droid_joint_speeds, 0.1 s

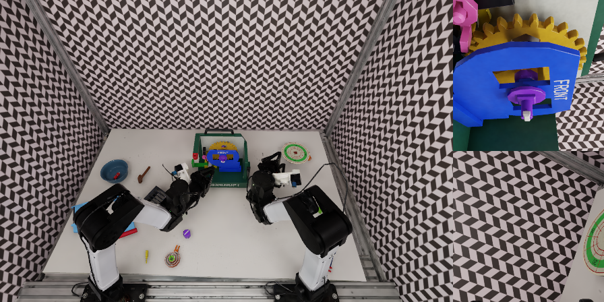R joints 28 103 38 68 63 62, 412 -252 186, 82 -57 1, -24 -36 -90, 55. L joints -39 110 40 66 -6 -83, 393 5 143, 83 -55 -7, -1 -14 99, 19. Camera -109 -52 870, 64 0 -77, 0 -100 0

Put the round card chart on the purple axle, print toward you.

[-0.11, 0.51, 0.19, 0.32, 0.18, 0.62, 0.41, 0.00, 0.00, 0.00, 0.00, 0.00, 0.00, 0.80]
